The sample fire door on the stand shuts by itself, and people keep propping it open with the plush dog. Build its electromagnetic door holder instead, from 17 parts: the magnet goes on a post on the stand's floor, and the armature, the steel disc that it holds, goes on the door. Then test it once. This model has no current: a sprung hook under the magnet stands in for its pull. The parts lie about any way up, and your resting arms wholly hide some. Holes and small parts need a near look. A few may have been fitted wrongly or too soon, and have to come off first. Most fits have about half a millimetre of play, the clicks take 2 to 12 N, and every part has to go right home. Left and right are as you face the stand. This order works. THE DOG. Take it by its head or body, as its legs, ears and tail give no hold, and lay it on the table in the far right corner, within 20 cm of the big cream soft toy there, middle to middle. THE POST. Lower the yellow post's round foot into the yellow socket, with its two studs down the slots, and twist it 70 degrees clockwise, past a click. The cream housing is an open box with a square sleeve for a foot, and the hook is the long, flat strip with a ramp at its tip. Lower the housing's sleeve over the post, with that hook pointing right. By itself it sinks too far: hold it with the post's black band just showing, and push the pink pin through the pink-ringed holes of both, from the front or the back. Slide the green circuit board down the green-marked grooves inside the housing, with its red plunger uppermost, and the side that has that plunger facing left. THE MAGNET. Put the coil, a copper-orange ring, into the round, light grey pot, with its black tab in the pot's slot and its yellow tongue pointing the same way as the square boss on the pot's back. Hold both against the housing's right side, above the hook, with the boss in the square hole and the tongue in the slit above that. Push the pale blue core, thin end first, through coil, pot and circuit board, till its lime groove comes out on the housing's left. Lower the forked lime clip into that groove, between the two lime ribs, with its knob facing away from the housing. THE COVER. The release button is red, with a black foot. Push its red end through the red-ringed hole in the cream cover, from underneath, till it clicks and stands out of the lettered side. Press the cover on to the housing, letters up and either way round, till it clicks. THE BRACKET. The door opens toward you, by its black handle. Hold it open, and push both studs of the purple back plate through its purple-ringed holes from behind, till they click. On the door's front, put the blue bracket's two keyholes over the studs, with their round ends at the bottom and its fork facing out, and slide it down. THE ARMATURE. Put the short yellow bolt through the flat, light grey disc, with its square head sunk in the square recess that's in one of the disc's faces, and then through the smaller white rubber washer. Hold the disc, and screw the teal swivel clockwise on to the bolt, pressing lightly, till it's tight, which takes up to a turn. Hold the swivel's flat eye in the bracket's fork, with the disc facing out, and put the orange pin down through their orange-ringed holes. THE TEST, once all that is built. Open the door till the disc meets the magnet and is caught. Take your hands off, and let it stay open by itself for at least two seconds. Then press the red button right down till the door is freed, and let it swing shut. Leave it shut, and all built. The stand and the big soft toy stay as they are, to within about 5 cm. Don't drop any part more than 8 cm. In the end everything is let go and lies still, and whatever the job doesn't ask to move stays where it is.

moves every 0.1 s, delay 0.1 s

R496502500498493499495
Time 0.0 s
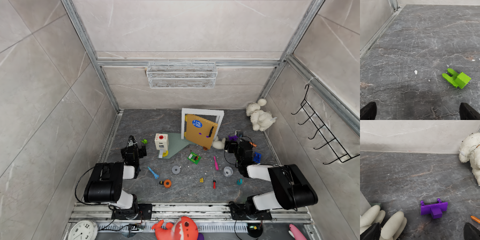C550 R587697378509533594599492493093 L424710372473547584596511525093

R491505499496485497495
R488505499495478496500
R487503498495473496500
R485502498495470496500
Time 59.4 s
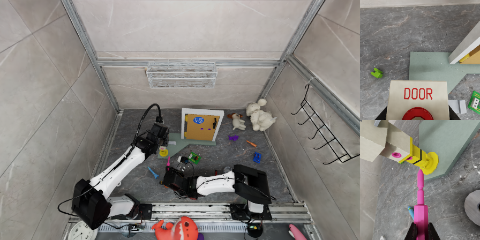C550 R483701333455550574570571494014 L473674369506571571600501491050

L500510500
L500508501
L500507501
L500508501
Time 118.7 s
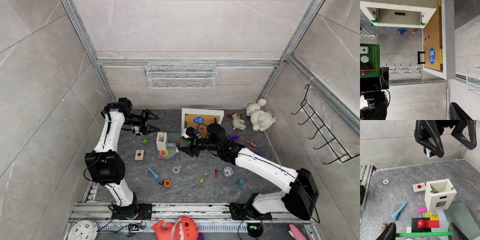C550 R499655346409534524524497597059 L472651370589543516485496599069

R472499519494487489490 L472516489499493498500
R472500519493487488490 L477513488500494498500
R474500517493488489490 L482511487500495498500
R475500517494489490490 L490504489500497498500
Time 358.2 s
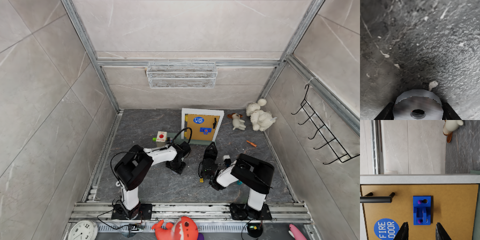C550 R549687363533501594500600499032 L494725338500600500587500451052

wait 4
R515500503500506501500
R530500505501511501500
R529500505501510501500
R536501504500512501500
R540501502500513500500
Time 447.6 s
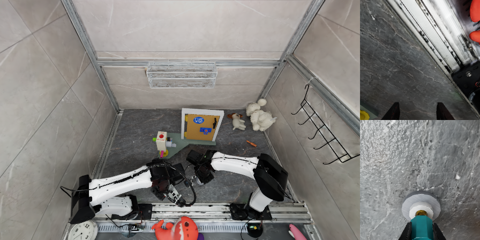C550 R531715322498600500454499589023 L482695300499600500436499423040

R500508501498554499490
R500508501498554499490
R500507501498554499490
R500506501498554499490
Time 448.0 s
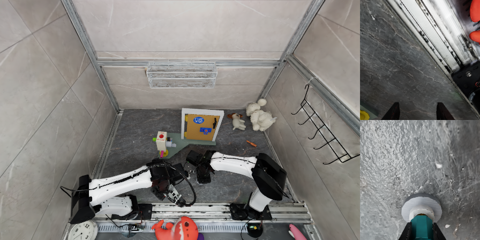C550 R531716322499600500502501600023 L482695300499600500436499423040

R500505501498554499490
R501504501498554499490
R501504501498554498490
R501503501498554498490
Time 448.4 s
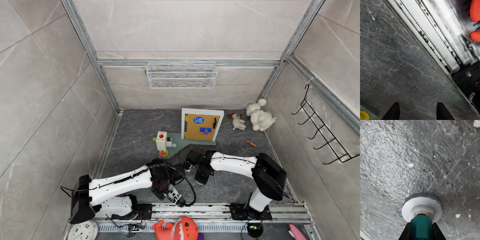C550 R531716322499600500549501587023 L482695300499600500436499423040

R501503501498554498490
R501502500498554499490
R501501500498554499490
R501502500498554499490
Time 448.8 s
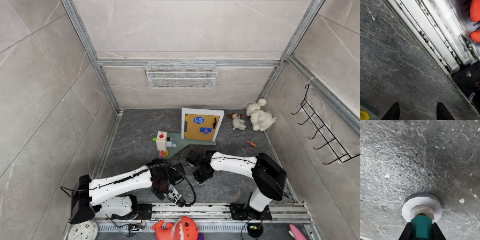C550 R531716322499600499584501554023 L482695300499600500436499423040

R501502500498554499490
R500503501498554499490
R500505501498554499490
R500506501498554499490
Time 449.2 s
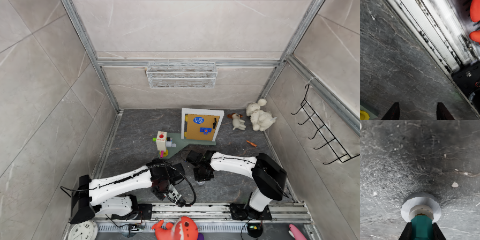C550 R531717322499600499600501507023 L482695300499600500436499423040

R500508501498554499490
R500508501498554499490
R500507501498554499490
R500507500498554499490
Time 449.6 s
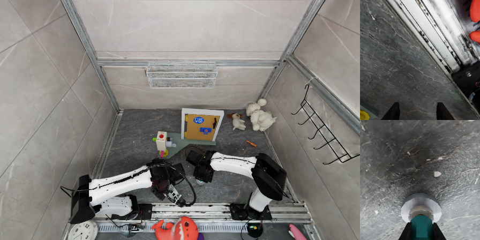C550 R531717322499600499591501459023 L482695300499600500436499423040

R500506500497554499490
R501507500498540498490
R501506500498525498490
R501508500499514498490
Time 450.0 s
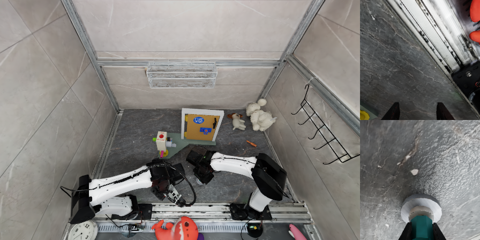C550 R531717322498600499565500424023 L482695300499600500436499423040

R501509500499508498490
R500500500500500500490
R500500500500500500490
hold
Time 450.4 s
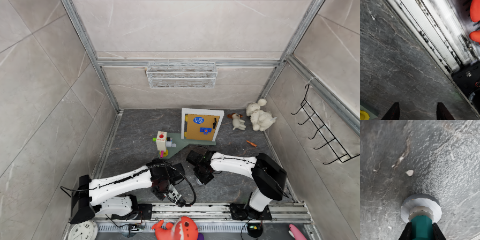C550 R531717322498600499560500420023 L482695300499600500436499423040

hold
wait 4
R500500500500500500516
R500501500500500500516
R500500500500500500514
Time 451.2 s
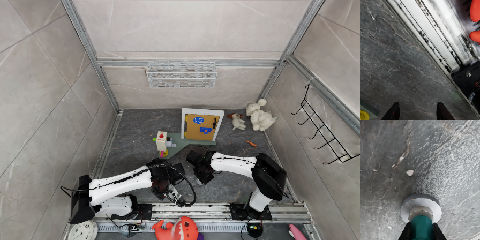C550 R531717322498600499560500420031 L482695300499600500436499423040

hold
R499499501
R499499501
R498499501501480500500
R498499501502459500500
R498499501503442500500
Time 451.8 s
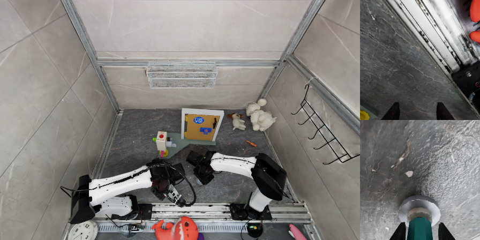C550 R531717322498600498566500425038 L482695300499600500436499423040

R498499502503434500500
R499499501503429500500
R499499502503427500500
R499499501503425500500
